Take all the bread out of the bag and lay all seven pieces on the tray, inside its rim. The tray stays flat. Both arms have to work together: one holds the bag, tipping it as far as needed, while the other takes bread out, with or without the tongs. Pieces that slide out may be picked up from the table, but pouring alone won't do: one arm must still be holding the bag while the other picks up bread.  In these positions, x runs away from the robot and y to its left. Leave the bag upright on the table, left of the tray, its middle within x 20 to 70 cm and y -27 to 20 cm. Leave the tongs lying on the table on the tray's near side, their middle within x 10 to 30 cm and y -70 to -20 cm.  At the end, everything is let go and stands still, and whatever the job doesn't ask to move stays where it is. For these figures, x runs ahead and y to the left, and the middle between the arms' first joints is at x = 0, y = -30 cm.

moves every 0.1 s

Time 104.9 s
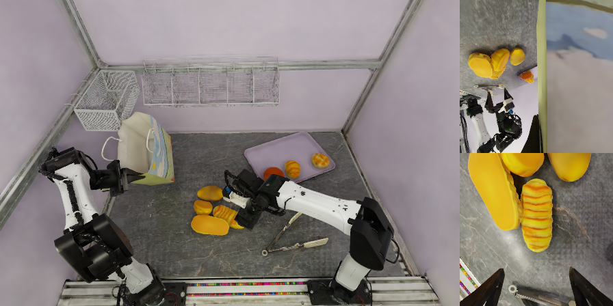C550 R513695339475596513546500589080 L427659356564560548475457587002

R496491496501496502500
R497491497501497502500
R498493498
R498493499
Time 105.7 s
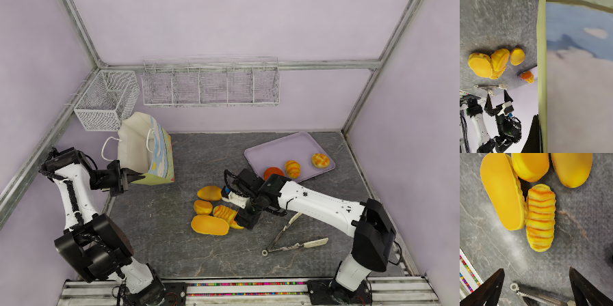C550 R512693338473595513543500590080 L427659356564560548475457587002

hold
hold
R495514505500500499514
R490528510500500499514
R484540515500500499508
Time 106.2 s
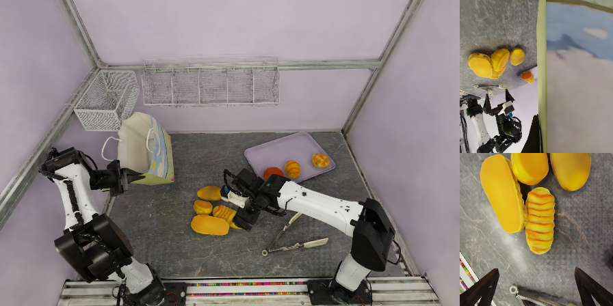C550 R511694339472595514543500590093 L427659356564560548475457587002

R487541513
R491544510
R495541506
R497542505
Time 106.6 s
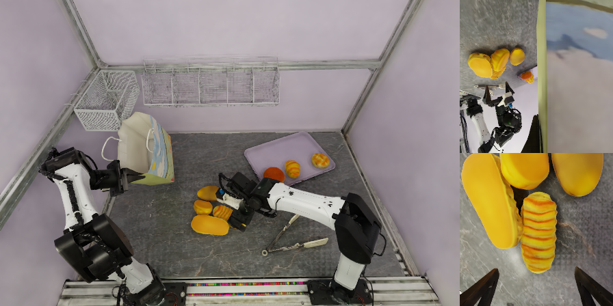C550 R507703342472595514543499590093 L427659356564560548475457587002

R499541504
R499537504
R500528503
R501526502
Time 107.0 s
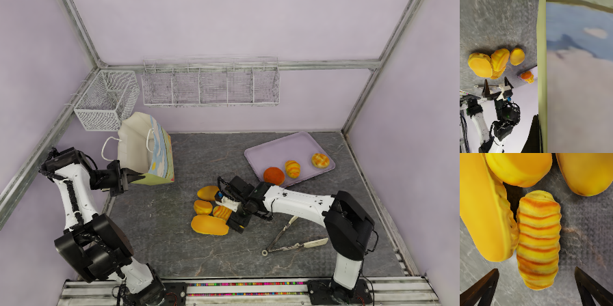C550 R506709343472595514543499590093 L427659356564560548475457587002

R503526500
R505529499498501497500
R506530499498501497500
R506530499498501497500
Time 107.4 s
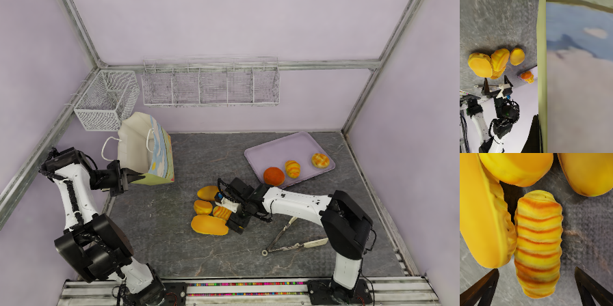C550 R505711343471595515543499590093 L427659356564560548475457587002

R505528499498501497500
R505526499498501497500
R505523499498501497500
R506521499497501497500
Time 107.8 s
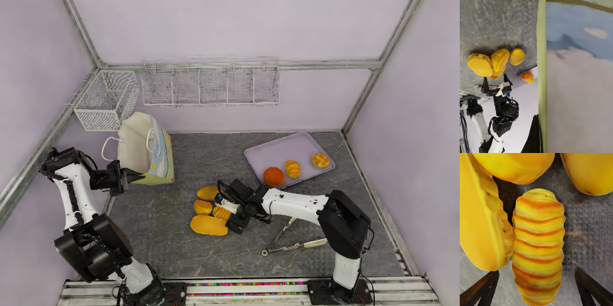C550 R505713343471594515543499590093 L427659356564560548475457587002

R506520498497501496500
R507520498497501496500
R506517498498501497500
R505510499
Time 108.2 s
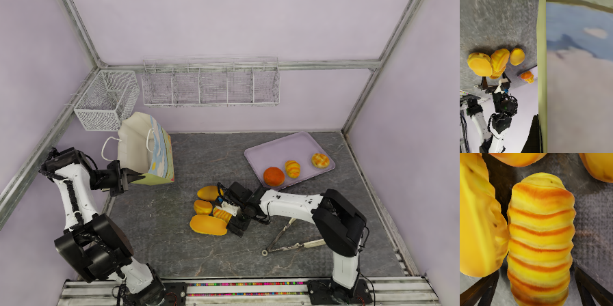C550 R506718342473596513542500591093 L427659356564560548475457587002

R502503500
hold
hold
hold
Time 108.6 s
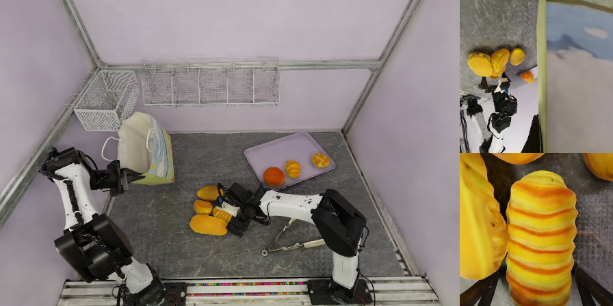C550 R506718342473595513542500591093 L427659356564560548475457587002

R501500500500500499460
R501500500500500499460
R501499501500500499460
R501499501500500499476
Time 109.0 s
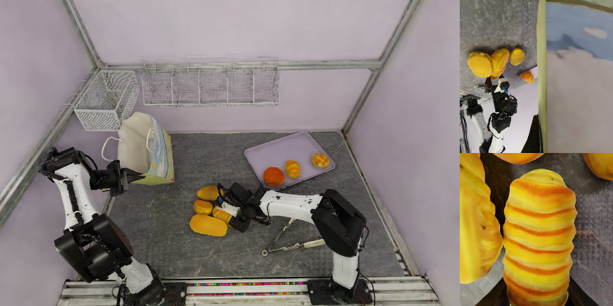C550 R506718342473595513542500591055 L427659356564560548475457587002

R501499500500500499478
R501499501500500499478
R500499501500500500478
hold
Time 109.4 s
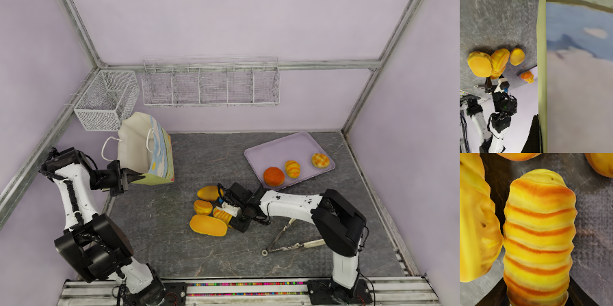C550 R506718342474596513543500591055 L427659356564560548475457587002

hold
hold
hold
hold
hold
R499499501
R499499501
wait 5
R499476501
R499453501
R503434505
R509423507
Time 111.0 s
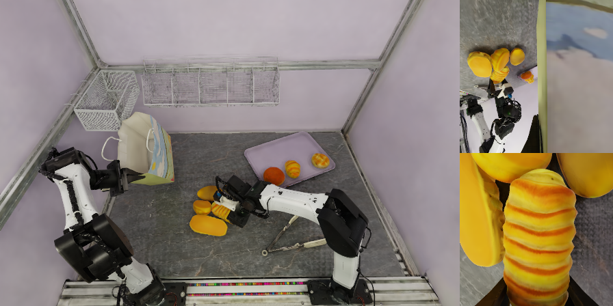C550 R505707345473595513543500590055 L427659356564560548475457587002

R522439514501504500490
R532461518500507499490
R538480519499509498490
R538489522499509498490
